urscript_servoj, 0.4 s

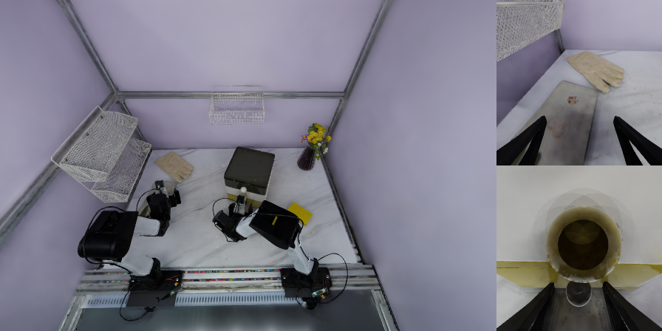R joints 59 120 54 10 66 52, 326 -53 27, 90 -28 -34, -28 -96 4, 66. L joints -2 92 18 51 -20 -1, 372 344 75, 88 31 -37, 28 -95 -11, 95. Camera -122 -59 891, 63 -2 -77, -2 -100 1
servoj([1.0376, 2.0940, 0.9373, 0.1713, 1.1606, 0.9087]) # right
rq_move(78) # right
servoj([-0.0401, 1.6144, 0.3226, 0.8828, -0.3577, -0.0244]) # left
rq_move(0) # left

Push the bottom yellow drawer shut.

servoj([1.1078, 2.0344, 0.9444, -0.0428, 1.1979, 1.0653]) # right
rq_move(108) # right
